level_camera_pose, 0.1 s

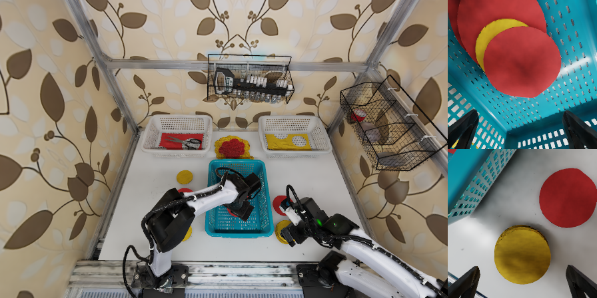R 268 824 256, -22 93 31, 81 0 58, 93. L 45 836 334, -1 99 10, 84 6 -53, 92. Camera 900, 0 79 62, 100 0 0
R567706314478593531581500558093 L511709334499599510584506447092

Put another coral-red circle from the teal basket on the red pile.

L512713335498599512584508446093
